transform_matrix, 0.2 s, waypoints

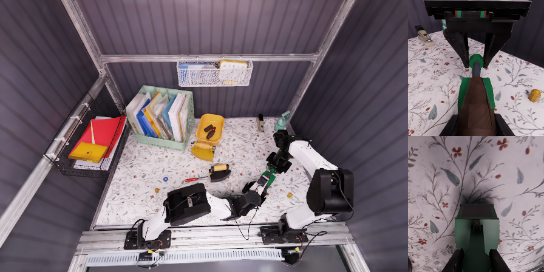R 275 -313 102, 0 0 -100, -72 -69 0, 24. L 201 -235 99, 67 -70 -25, -72 -69 1, 33. Camera -118 57 883, 63 -2 -78, -4 -100 0
right matrix: 0.694 -0.720 0.001 0.275 -0.720 -0.694 0.000 -0.313 0.001 -0.001 -1.000 0.102; gripper: 0.024
left matrix: 0.176 -0.721 0.670 0.201 -0.175 -0.693 -0.699 -0.235 0.969 0.006 -0.248 0.099; gripper: 0.033

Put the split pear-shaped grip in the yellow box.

right matrix: 0.702 -0.712 0.001 0.275 -0.712 -0.702 -0.003 -0.313 0.003 0.002 -1.000 0.102; gripper: 0.015
left matrix: 0.176 -0.724 0.667 0.167 -0.184 -0.690 -0.700 -0.199 0.967 0.000 -0.255 0.101; gripper: 0.022
